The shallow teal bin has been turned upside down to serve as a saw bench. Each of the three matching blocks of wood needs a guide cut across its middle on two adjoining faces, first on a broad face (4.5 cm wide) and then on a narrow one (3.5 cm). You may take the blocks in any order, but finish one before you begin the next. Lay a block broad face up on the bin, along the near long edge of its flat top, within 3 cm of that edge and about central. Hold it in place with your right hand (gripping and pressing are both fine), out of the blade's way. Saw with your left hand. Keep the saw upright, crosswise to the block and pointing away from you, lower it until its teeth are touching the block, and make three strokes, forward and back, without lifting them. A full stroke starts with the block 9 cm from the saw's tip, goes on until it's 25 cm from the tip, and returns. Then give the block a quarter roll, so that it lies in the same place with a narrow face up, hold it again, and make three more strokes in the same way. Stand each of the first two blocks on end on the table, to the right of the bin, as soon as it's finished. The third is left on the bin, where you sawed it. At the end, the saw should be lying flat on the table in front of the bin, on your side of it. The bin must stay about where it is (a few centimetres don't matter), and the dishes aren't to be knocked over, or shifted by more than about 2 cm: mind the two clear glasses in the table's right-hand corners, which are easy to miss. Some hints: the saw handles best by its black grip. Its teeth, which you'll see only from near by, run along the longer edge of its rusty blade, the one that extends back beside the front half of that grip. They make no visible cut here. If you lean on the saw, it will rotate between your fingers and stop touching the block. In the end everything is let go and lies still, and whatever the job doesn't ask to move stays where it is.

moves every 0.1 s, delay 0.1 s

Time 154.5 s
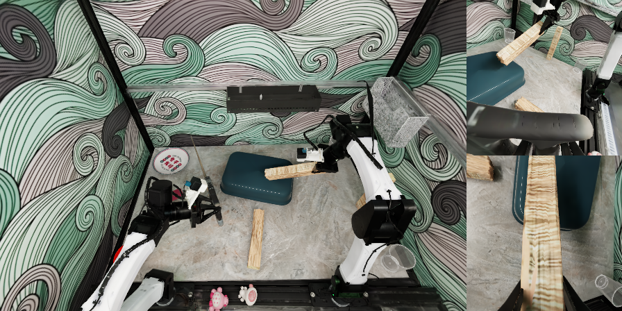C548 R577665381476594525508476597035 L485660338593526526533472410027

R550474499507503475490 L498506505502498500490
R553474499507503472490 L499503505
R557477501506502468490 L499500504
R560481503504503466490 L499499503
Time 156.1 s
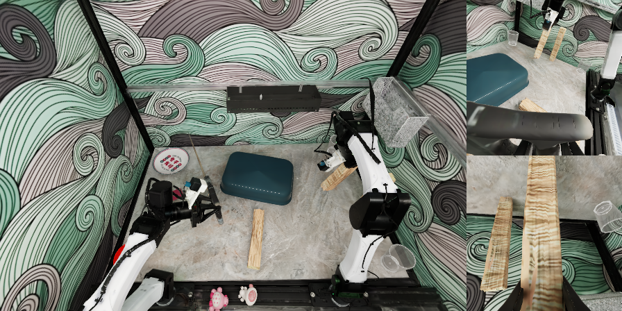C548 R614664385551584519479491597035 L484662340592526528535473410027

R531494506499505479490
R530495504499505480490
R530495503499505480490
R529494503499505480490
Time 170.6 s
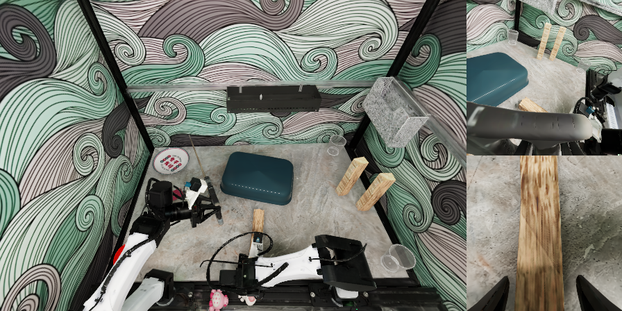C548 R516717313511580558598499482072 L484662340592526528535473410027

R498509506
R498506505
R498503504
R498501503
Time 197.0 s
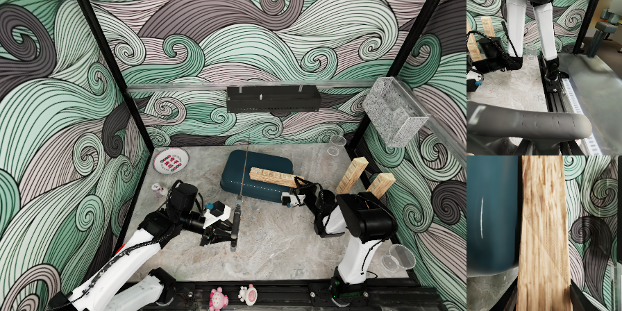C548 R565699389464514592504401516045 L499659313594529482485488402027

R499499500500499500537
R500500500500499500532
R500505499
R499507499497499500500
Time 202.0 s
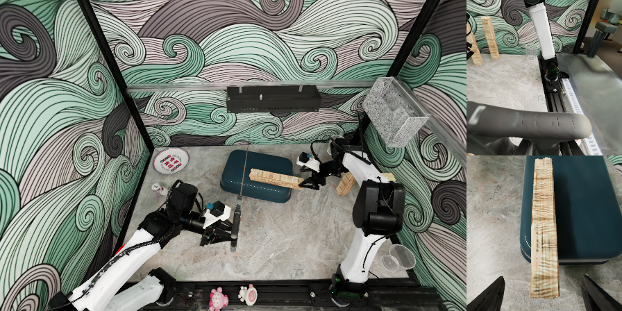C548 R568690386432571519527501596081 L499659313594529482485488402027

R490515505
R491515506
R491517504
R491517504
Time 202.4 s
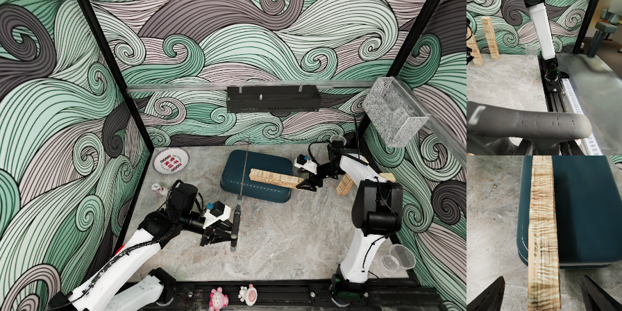C548 R566693387432570520527500596081 L499659313594529482485488402027

R491517504
R492517503
R492517503
R493516502
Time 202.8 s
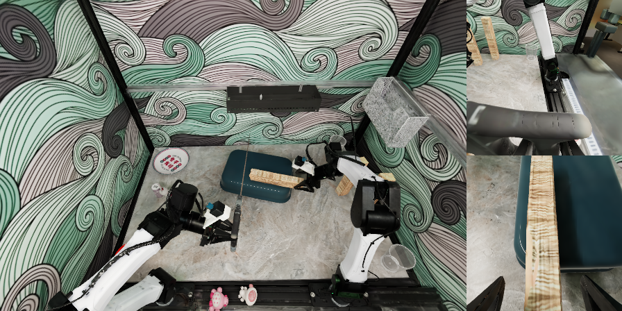C548 R565696387432570520527499596081 L499659313594529482485488402027

R494514502
R495511502
R496510501
R495509501
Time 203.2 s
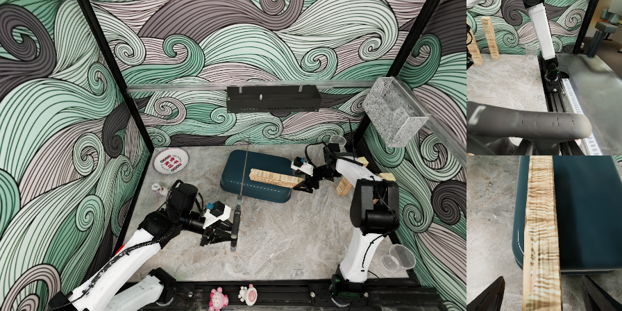C548 R564697388431570520528499596081 L499659313594529482485488402027

R495509500
R496509500
R497509500
R500506500
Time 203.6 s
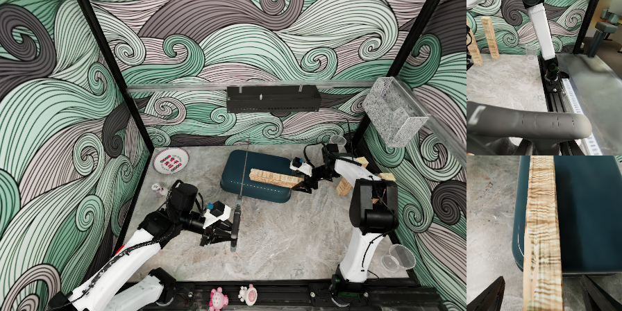C548 R563698388431570520527500596081 L499659313594529482485488402027

R501503501
hold
hold
hold
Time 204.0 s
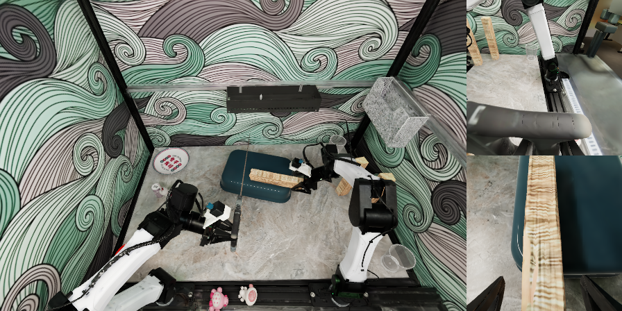C548 R563700388432570519527500596081 L499659313594529482485488402027

hold
hold
hold
R500499500501500500460
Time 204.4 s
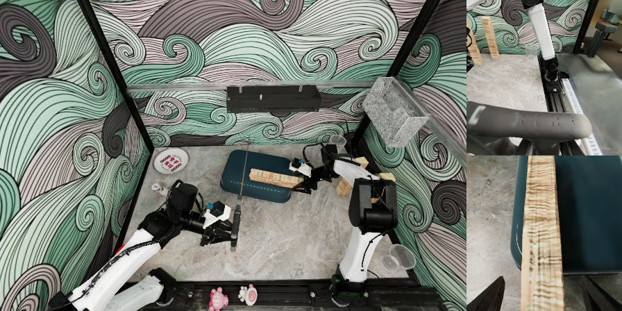C548 R563700388432571519527500596081 L499659313594529482485488402027

R500499500501500500460
R500499500501500500460
R500500499501500500460
R500500499501500500466
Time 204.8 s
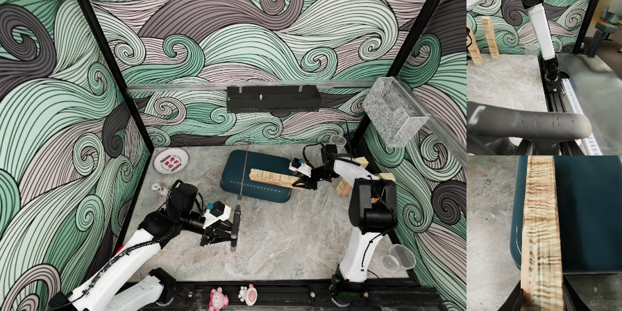C548 R563700388432571520527500596035 L499659313594529482485488402027

R500500499501500500466
R500500499500500500466
R498487500502499504490
R497474501503499508490
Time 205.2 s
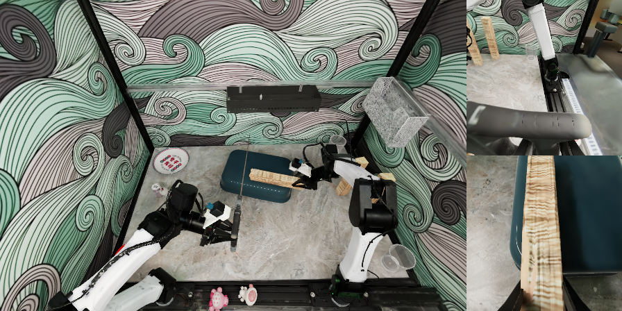C548 R563700388432571520527499596035 L499659313594529482485488402027

R494462502505499511490
R490451503506499514490
R481445506507499515490
R474440510508500516490
R465449513508501512490
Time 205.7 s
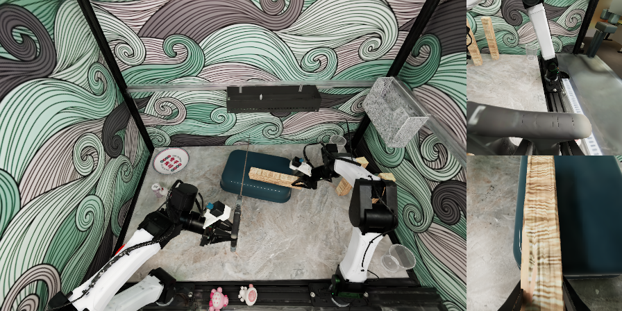C548 R562697388430569520529502596035 L499659313594529482485488402027

R457459514508500509490
R457468515507500507490
R472471514507501506490
R481475513507501505490
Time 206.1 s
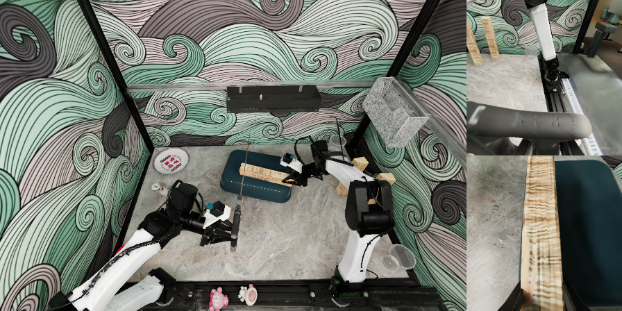C548 R550694389427566519528503596035 L499659313594529482485488402027

R485477512507501504490
R484479511507500503490
R483481509507499503490
R484481509506499503490
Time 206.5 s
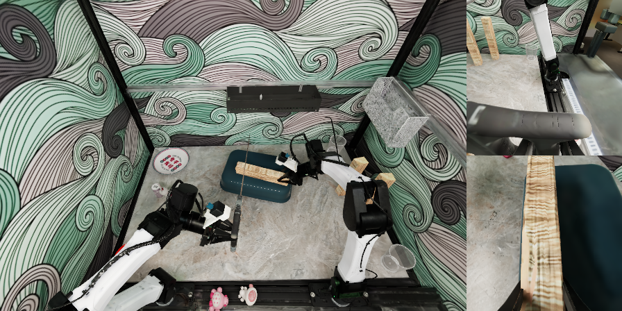C548 R546693390428566520529503596035 L499659313594529482485488402027

R487482509506499503490
R488483510506499503490
R488483510506499504490
R487483510506498504490
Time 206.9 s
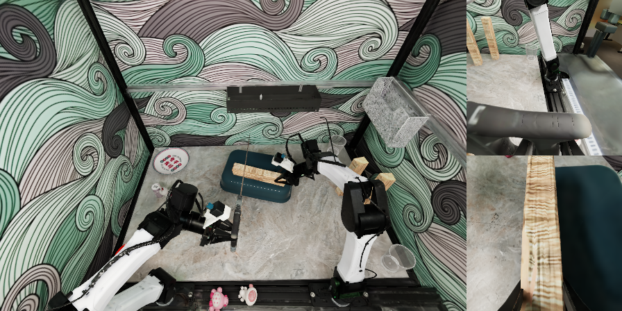C548 R543694390429567519529504596035 L499659313594529482485488402027

R490483511506499504490
R492483511507499504490
R494483512507499504490
R495483512507499504490
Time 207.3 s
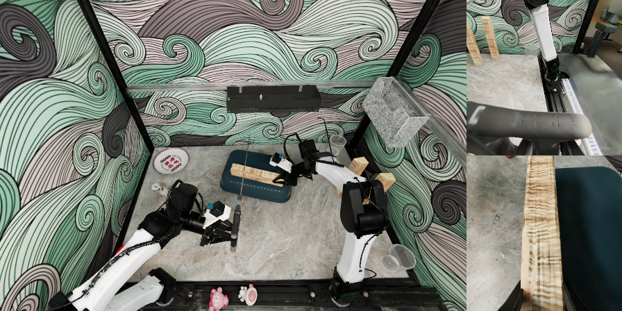C548 R541694389429568519529504596035 L499659313594529482485488402027

R495483511506499504490
R495483511506499504490
R495484510506499504490
R495486508505498504490
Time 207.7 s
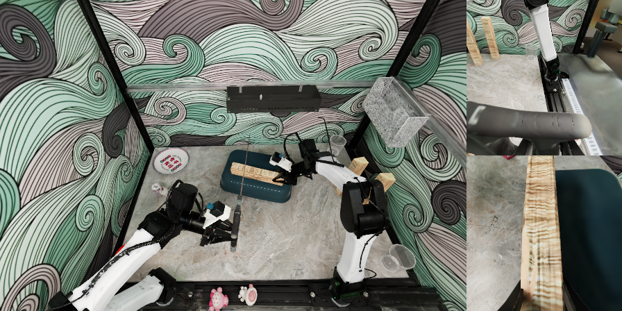C548 R541692391429567521529501596035 L499659313594529482485488402027

R496490504503498504490
R496493501501498503490
R498497499
hold
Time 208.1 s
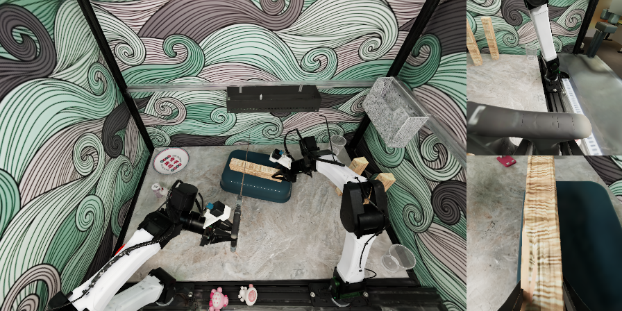C548 R540690393427565522528499596035 L499659313594529482485488402027

R500501498
hold
hold
hold
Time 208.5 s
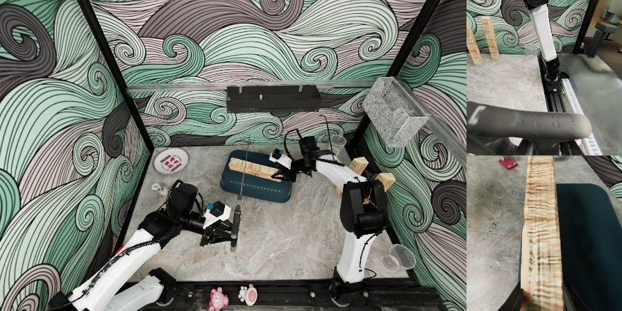C548 R540689393426564522528499596035 L499659313594529482485488402027

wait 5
R501508499499500498490
R501515500498500497490
R501520500498501495490 L500509498496503501490
R501521500498501495490 L500516497492505502490
R502519500499501494490 L500521496489506502490
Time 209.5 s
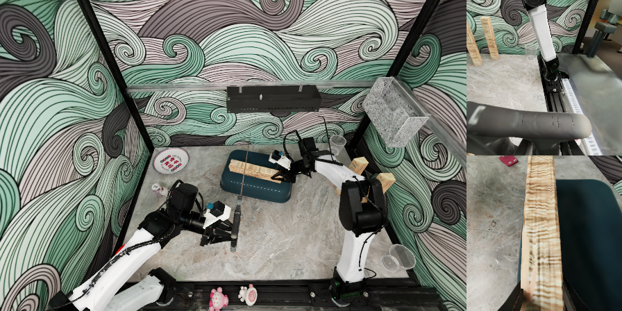C548 R540692393426565520527501596035 L500659313594529481484487402027

R502516500500501494490 L499517495491505502490
R502517500500501494490 L499516494492505501490
R502517500500501494490 L499512493493505500490
R502517500500501494490 L499512493494505500490
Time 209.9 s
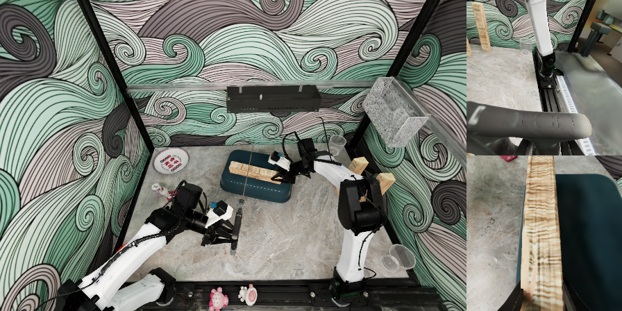C548 R540694393427566520527501596035 L500664313592530475481478404027

R502517500500501494490 L499513493493505500490
R502517500500501494490 L498513493493505501490
R502516500500501494490 L498513493492505501490
R502516500500501494490 L498513492492505501490
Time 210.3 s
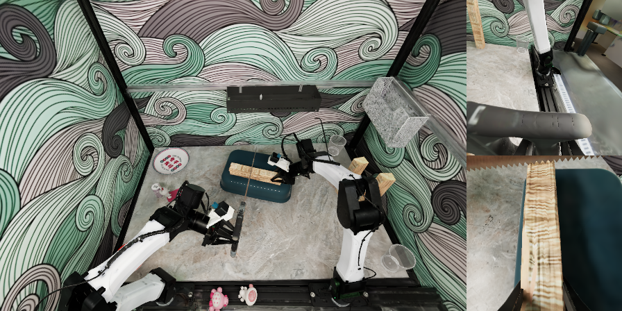C548 R540696393428567519527501596035 L500667313591530472479475406027

R502514500500501495490 L498509492493504500490
R502512500500501495490 L497505492494503499490
R502511500501501496490 L497503492495503499490
R502510500501501496490 L497502492495503499490
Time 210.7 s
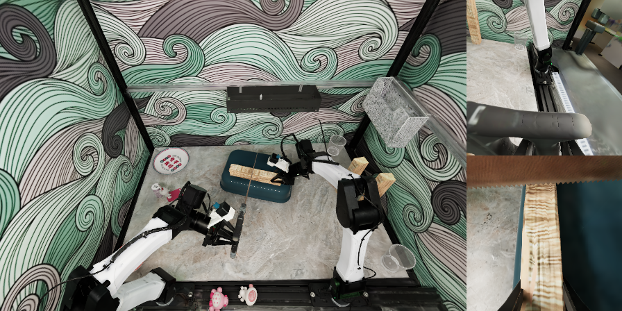C548 R540697393429568519527502596035 L500669313590530470478472407027

R502510500501501496490 L498503492495503499490
R502508500501501496490 L498503492495503499490
R501504500 L498503493495502500490
L498502495496501500490
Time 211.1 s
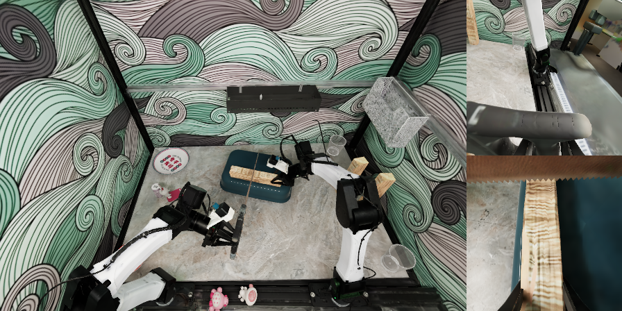C548 R540700392431570519527501596035 L500669312590529468476471407027

L499501497
hold
hold
hold
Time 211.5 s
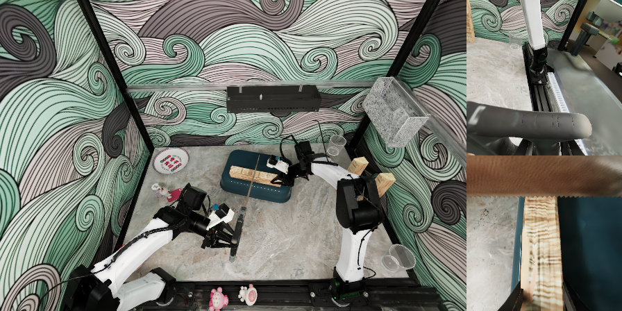C548 R540700392431570519527500596035 L500670311590528466476468408027

hold
hold
hold
L501508500501499501490
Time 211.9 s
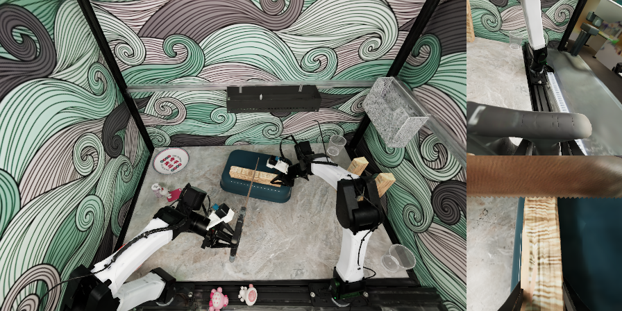C548 R540700392432570520527500596035 L500670311590528466476468409027

R500500500 L502518500
L500520497498499503490
L498516495494499506490
L500511506493499506490
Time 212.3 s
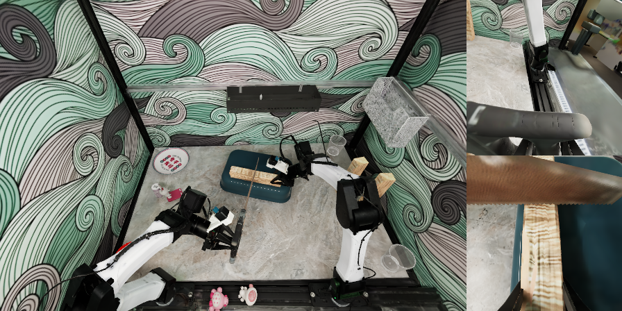C548 R540700392432570520527499596035 L499673311590527467476469408027

L503510517493499506490
L510510543492499507490
L515507565490498508490
L519508586491497509490
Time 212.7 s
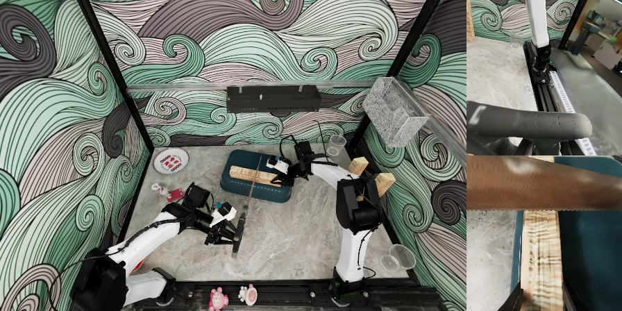C548 R540700393432570520528499596035 L503674322590526464474467409027

L519510591492497509490
R500500498 L516511581494498509490
R499500497 L513512570495498510490
R499500496 L506511540496498509490
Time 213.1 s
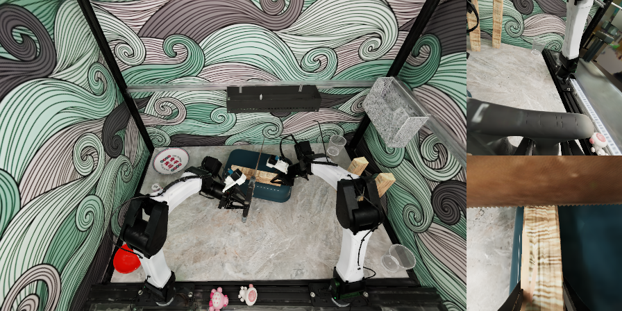C548 R540700394432570522529498596035 L511674349590526465475465410027

R499500495 L500510518497498508490
R499500495 L490511482496498508490
R499500495 L485509459496498508490
R499500495 L477508428495497508490
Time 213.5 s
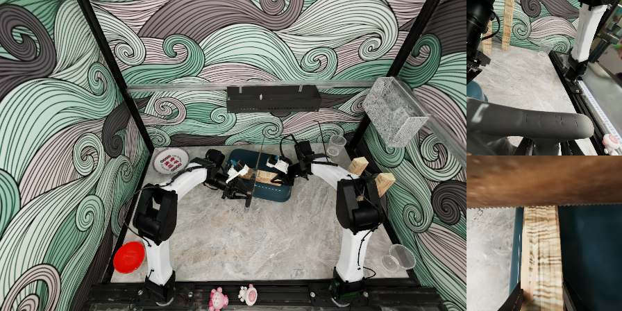C548 R540700394433571522529498596035 L512676354591526467475469408027

R499500495 L473502406491497509490
R499500496 L473501401491498509490
R499500496 L477502405491499508490
R499500496 L483505430495499506490
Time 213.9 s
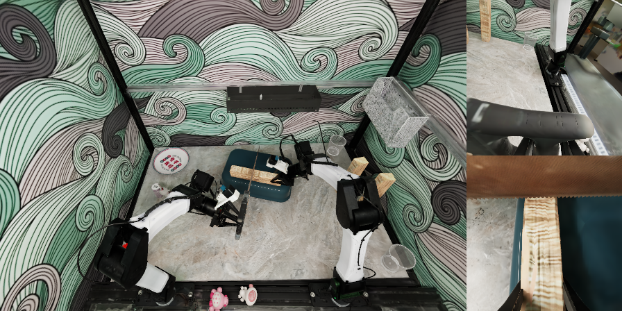C548 R540700393432571521528497596035 L503675326590527466477464410027

R499500497 L487507451497498506490
R500500497 L497507488498498506490
R500500497 L504508514499498506490
R499500498 L513509548499498506490
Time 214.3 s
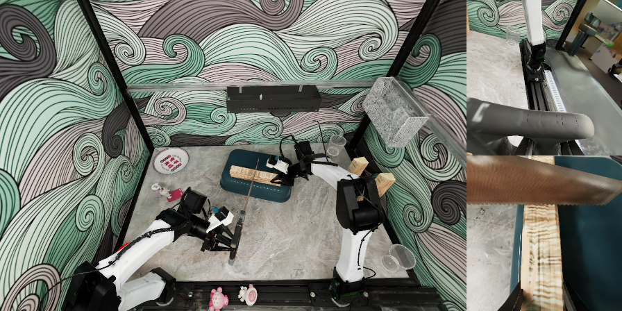C548 R540700393432571521528498596035 L499675311589526464474463411027

R500500498 L518507571497498506490
L521506590497497507490
L520507593496497507490
L517506581497499507490
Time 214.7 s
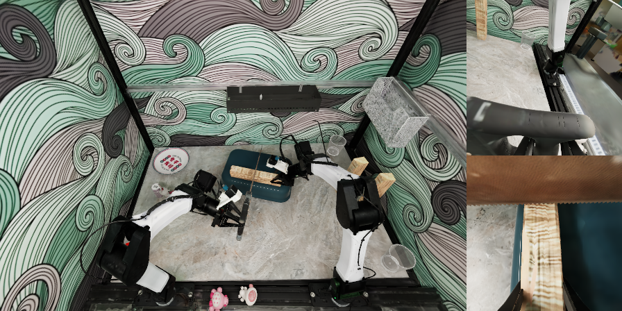C548 R540700393432571521528499596035 L508675338590526465476462410027

L514508570498499507490
L506509542498499508490
L501509518498499508490
L492508481497498508490
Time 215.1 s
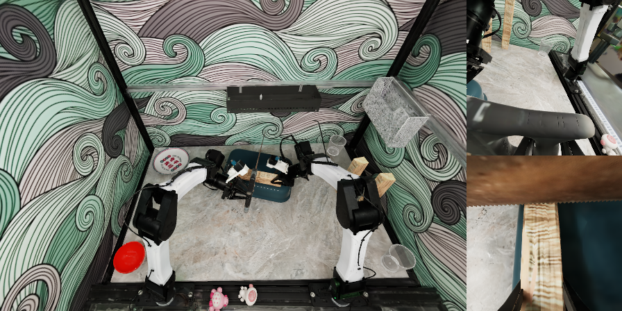C548 R540700393432571520528499596035 L513675357590526466476464410027

L486507458497498507490
L478506427496498507490
L473501407492497508490
L474501401492498508490
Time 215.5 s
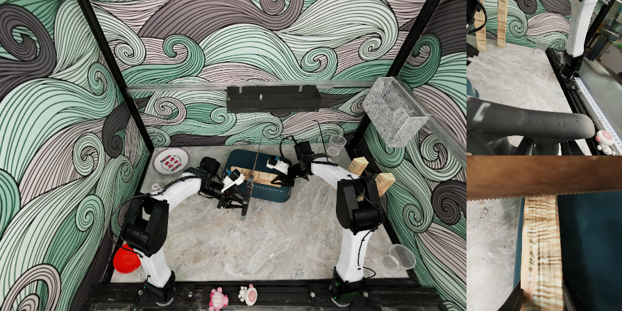C548 R540700392432571519527500596035 L506676340591527468478466409027

R500500503 L478501405492499507490
R500500503 L484503430495499506490
R500500503 L488505452498499505490
R500500503 L497506489499498505490
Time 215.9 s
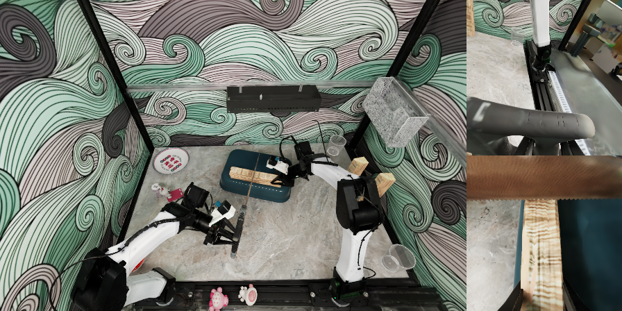C548 R540700392432571519527500596035 L500674313590526464475462411027

R500500503 L504508515500498505490
R500500503 L513509548500498506490
R500500503 L518507572499498506490
R500500503 L521505591498497507490
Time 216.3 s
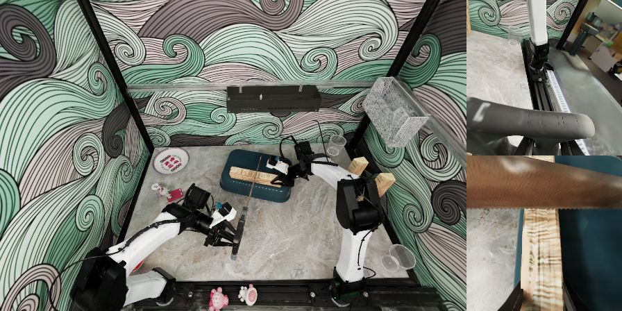C548 R540700392432571519527500596035 L502675317589526463474463411027

L520507594497497508490
L517508582497498508490
L514509570498499508490
L506509541498499508490
